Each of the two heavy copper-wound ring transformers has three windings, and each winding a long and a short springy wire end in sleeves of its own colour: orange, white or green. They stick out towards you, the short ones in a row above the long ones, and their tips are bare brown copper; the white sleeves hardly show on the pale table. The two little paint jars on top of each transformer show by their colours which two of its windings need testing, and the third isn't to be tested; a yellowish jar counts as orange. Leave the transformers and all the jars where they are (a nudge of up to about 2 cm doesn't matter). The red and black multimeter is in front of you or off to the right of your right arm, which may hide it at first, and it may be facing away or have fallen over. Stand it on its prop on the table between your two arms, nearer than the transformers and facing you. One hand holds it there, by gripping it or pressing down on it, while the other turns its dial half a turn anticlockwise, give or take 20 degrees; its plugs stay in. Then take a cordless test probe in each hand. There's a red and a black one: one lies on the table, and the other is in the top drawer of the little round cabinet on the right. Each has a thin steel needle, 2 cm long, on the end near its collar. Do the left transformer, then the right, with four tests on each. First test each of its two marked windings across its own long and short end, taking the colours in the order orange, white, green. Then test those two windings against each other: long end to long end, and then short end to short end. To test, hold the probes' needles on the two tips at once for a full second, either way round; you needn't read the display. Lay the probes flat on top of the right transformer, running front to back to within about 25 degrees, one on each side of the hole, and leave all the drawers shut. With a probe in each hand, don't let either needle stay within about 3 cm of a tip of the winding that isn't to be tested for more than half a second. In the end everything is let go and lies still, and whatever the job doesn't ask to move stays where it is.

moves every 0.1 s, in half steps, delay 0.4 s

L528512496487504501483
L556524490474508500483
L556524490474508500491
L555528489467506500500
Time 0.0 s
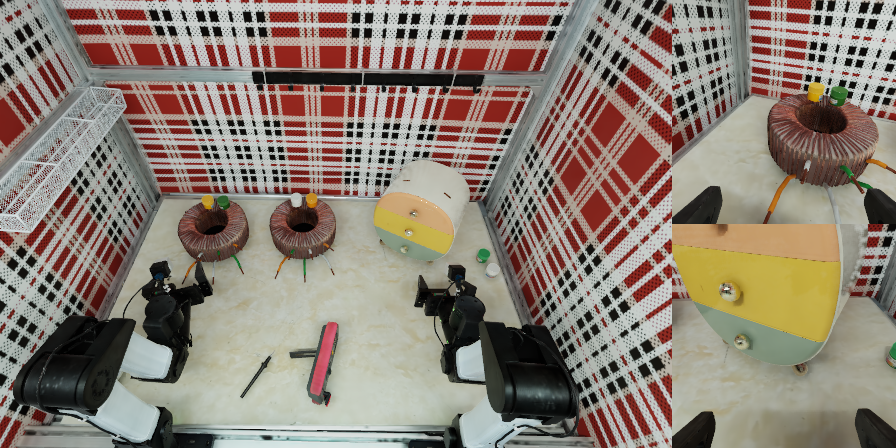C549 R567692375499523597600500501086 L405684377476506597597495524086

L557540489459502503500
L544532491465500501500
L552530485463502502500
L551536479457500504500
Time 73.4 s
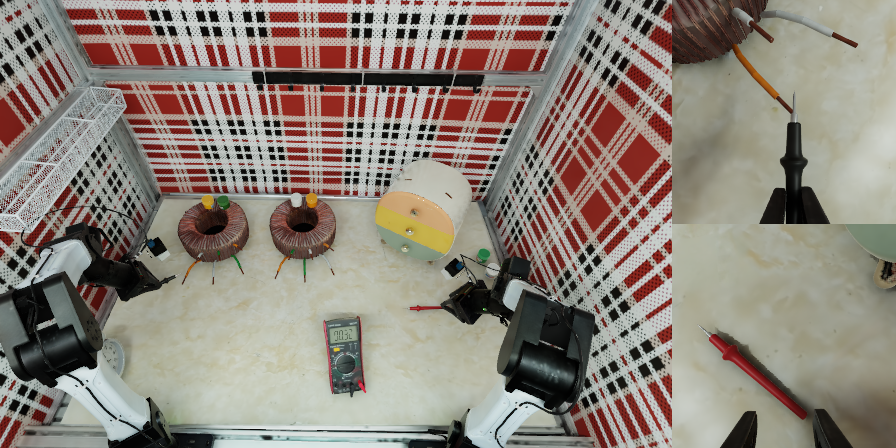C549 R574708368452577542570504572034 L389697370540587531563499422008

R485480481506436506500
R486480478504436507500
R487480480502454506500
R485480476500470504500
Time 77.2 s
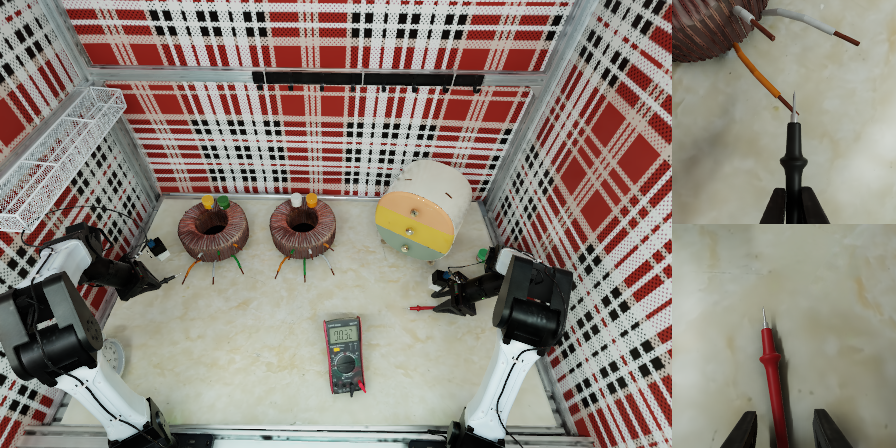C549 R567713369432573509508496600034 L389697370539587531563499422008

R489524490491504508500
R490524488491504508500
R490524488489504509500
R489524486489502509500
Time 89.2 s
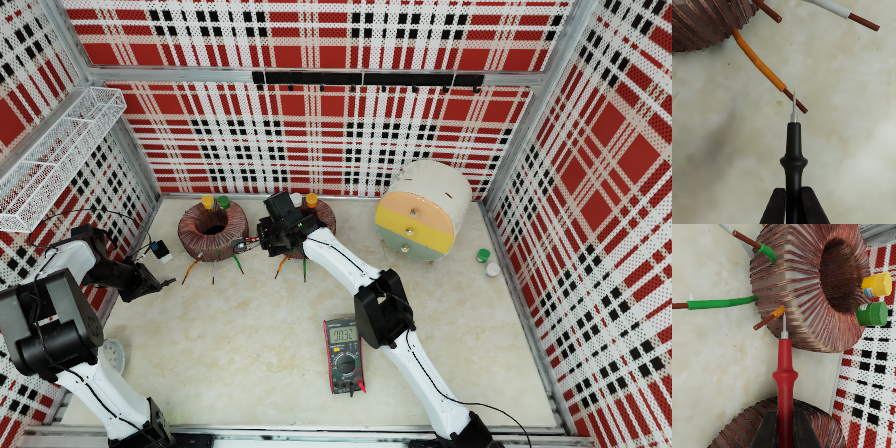C549 R448691405440567544473432568008 L388701371536588529563499422008

R502522496 L499514503
R502522496 L500514504
R502524496 L499518503
R502518496 L501520502
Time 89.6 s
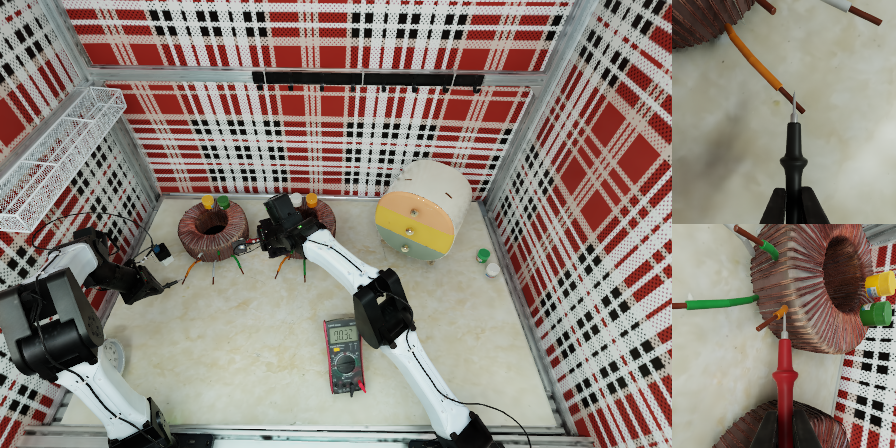C549 R448693406440567544474431568008 L388703371537589529563499422008

R502516496 L499518503
R503516493 L499512503
R505512492 L499508503
R506510491 L501506502
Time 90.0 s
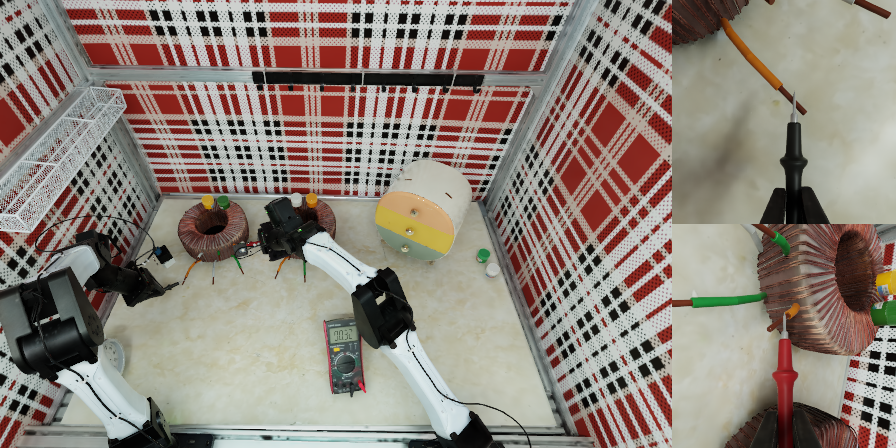C549 R448696406440567544474431568008 L388705371537588529563499422008

R508510490 L501506502
R508508490 L502504499
R508506490
R509504492
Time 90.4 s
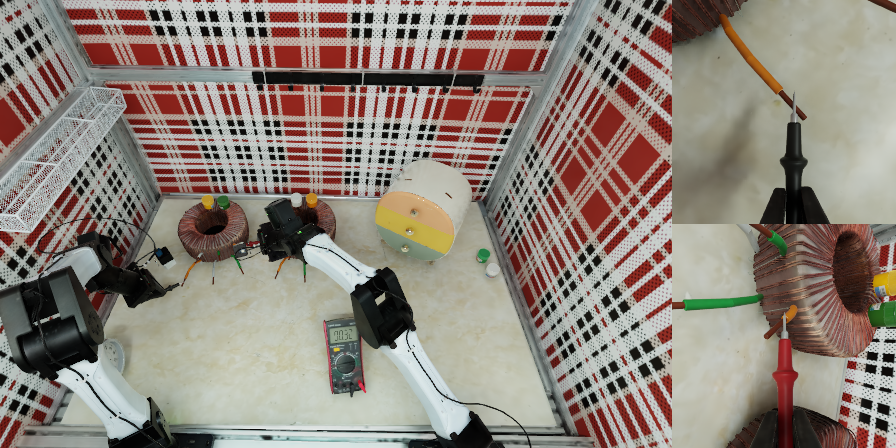C549 R447697406439565545475430567008 L388707371536588529563500422008

R507504493
R507504493
R506504494
R505502497
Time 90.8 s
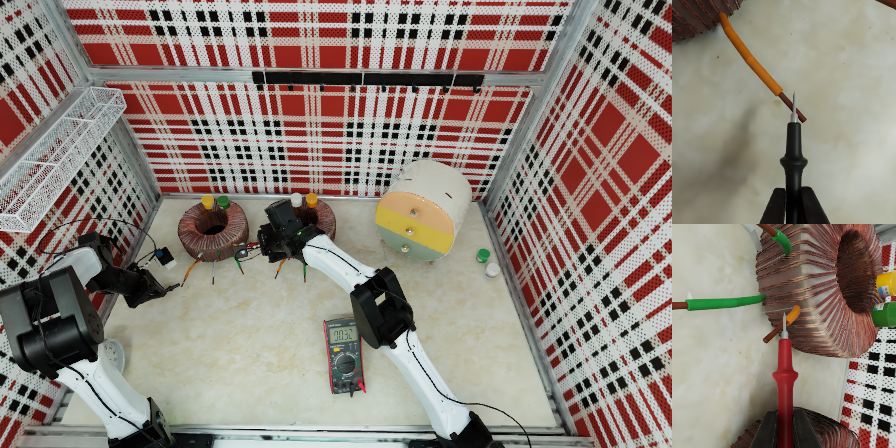C549 R447698406439565545475430567008 L388707371536588529563500422008

hold
hold
hold
hold
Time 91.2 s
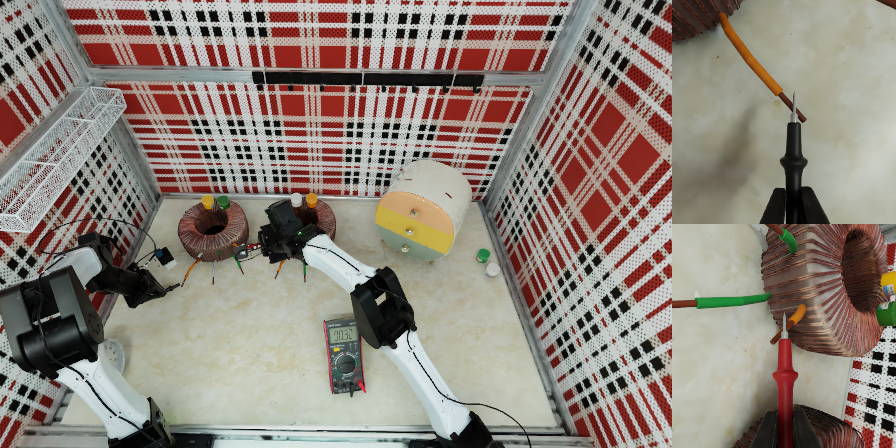C549 R448698405440566544474431568008 L388707371536588529563500422008

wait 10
R499470503 L500468500
R498440501 L500436500
R501432490497502502493 L499406503
R500444481492506503493 L497386507
R500474481489508502493 L498402504505500504493
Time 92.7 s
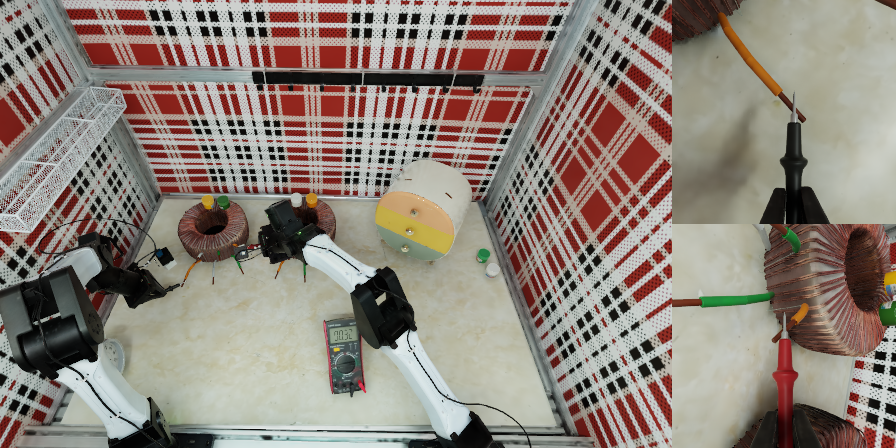C549 R448698405440567544474432569008 L388707371537588529563499422008

R497466469486514504493 L518414510505500504493
R492448458485518510493 L538426518
R492448450483522511493 L558442534
R492450450484522512493 L564450547508498505493
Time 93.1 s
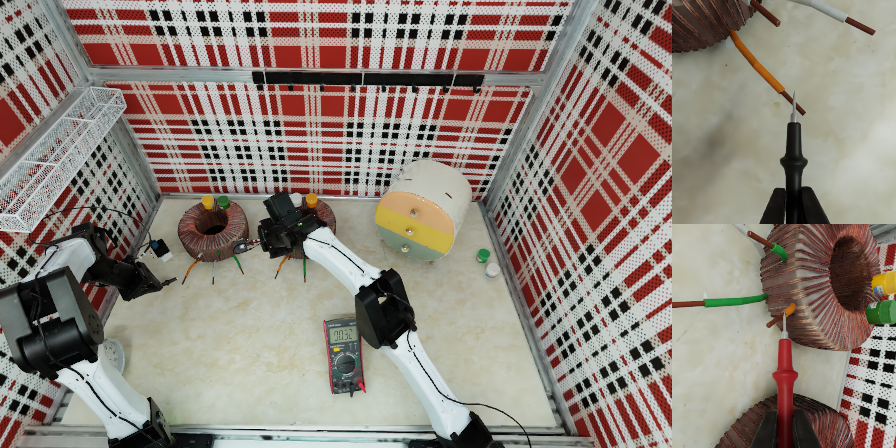C549 R450692403443571541472436571008 L388699371538589527563497422008

R492456465489522512493 L554460546508496505493
R492474477491520513493 L544464550510494508493
R491484487493516512493 L535466554513492509493
R489488490496514512493 L527470554513492509493
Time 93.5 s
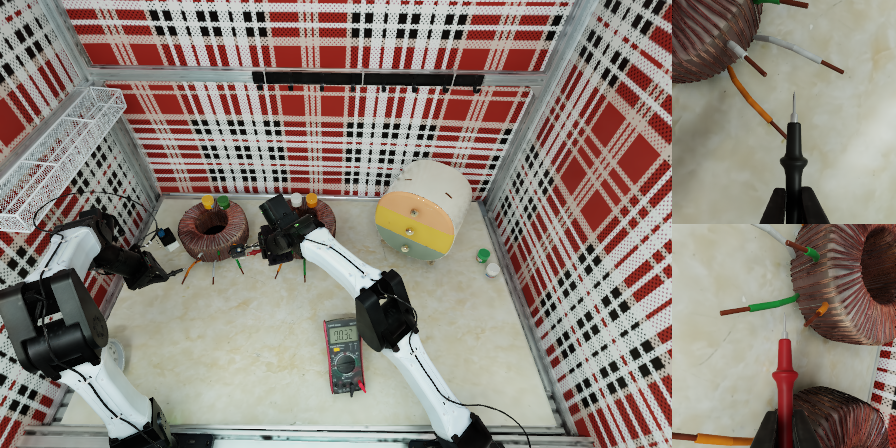C549 R451692395448578536474446580008 L396692374540588525561495421008

R483478496500512514493 L522474550513492509493
R481468500504510514493 L510476546512492507493
R477466508508508516493 L500488538512494507493
R476468511511506517493 L494496535512494507493
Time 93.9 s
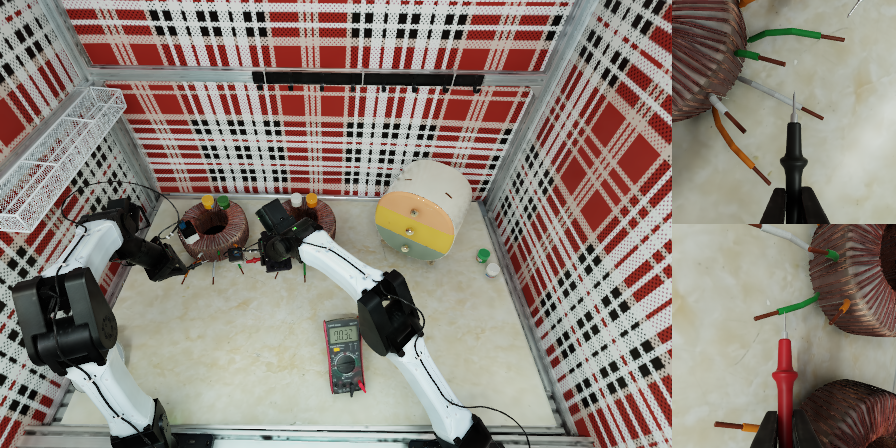C549 R453693389452581532480454586008 L406691378540589523560493421008

R477472512511504517493 L492502531512496507493
R476474515511504517493 L494506528509496506493
R473472517514504517493 L495512522507498507493
R473472517514504517493 L496514519506498506493
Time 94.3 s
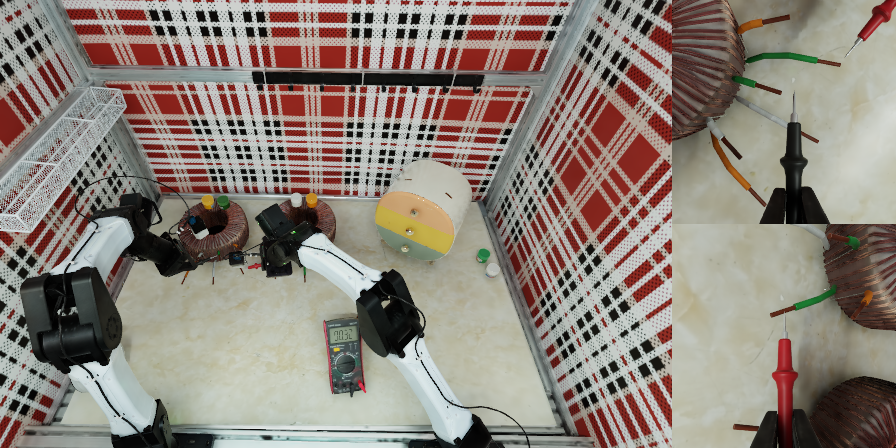C549 R454696387454583531482457589008 L411690381539589524562494422008

R473472517514504517493 L496512519506498506493
R473462517512502519493 L493506519508498505493
R471456518512502519493 L490502518509498506493
R473452517512502519493 L492498517509498506493
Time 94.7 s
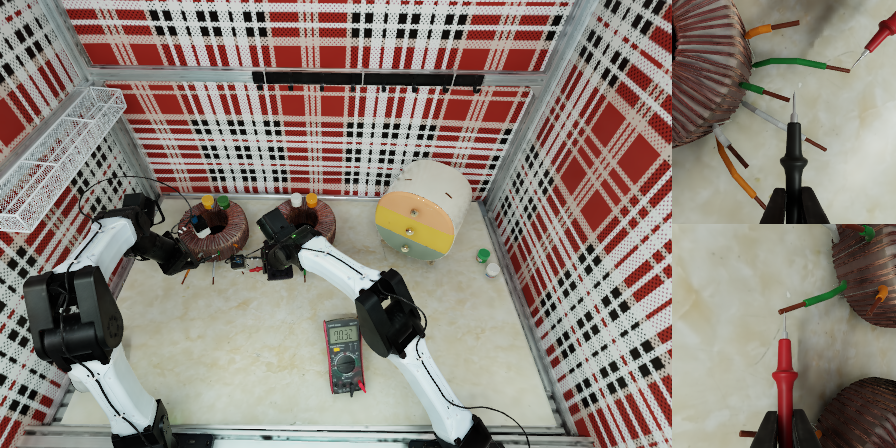C549 R454700387454584530482458589008 L411692383539589525563495422008

R473452517511502517493 L492496517508498505493
R472454516511502517493 L492492517508500505493
R472454516511502517493 L491492515508500505493
R474454515511502517493 L493492514506500506493
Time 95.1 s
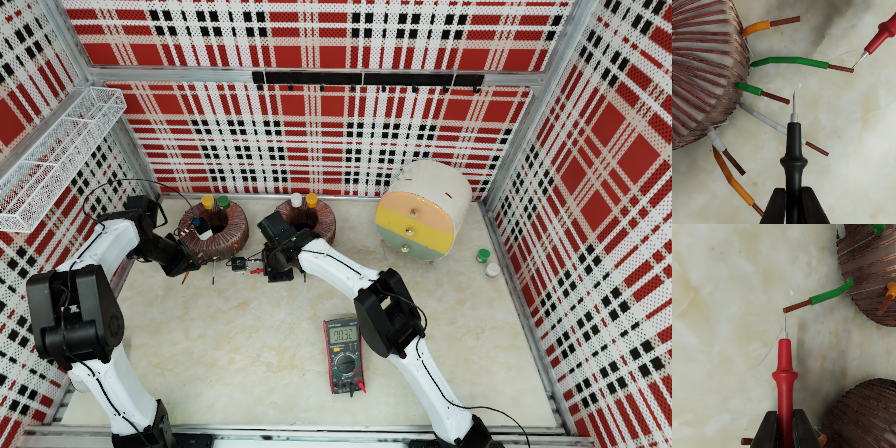C549 R454701387454583531482458589008 L411694383539589525563495422008

R477458512510502515493 L493494512505500504493
R482466509508500512493 L495494510
R491482504504500507493 L497492509
R496498500 L497494507
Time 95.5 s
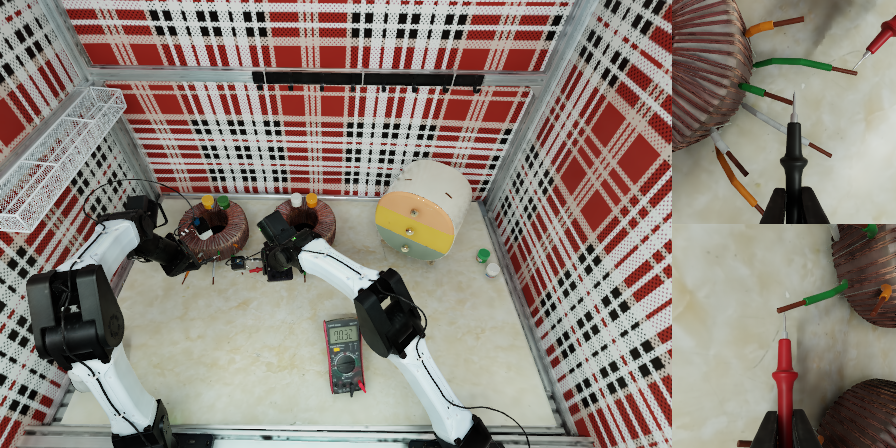C549 R454700387453582532484456588008 L411694383538589526563496423008

R502508499 L499494503
R502510496 L500498500
R503510498
R503510498
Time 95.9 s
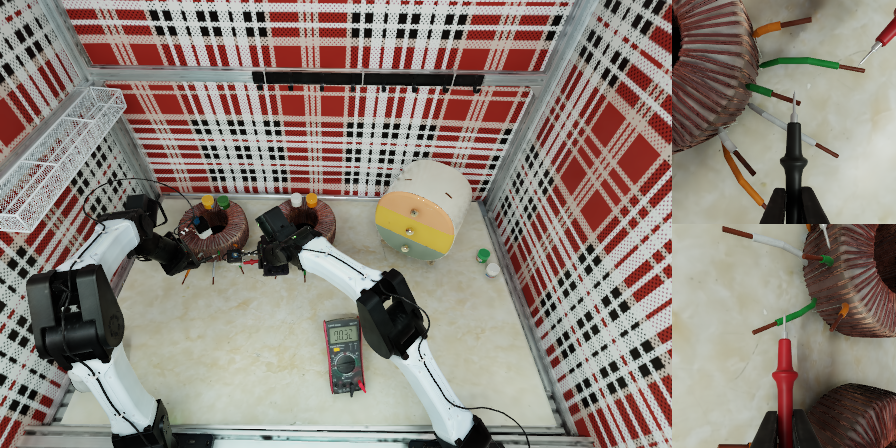C549 R451695389448577536487451586008 L410693385537589528563498423008

R503510498
R503510498
R503510498
R503510498
R503510498
R503510498
R502508499
R502506499
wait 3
